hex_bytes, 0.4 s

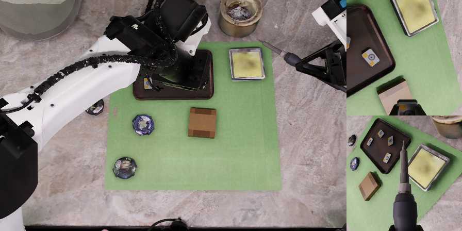R 245 734 349, -76 62 18, 58 54 60, 18. L 46 739 322, 47 87 12, 84 -41 -36, 17. Camera 859, -1 95 32, 100 1 0

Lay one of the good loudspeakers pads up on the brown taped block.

800800800800800800FFF67585F994AE96347A9E4A
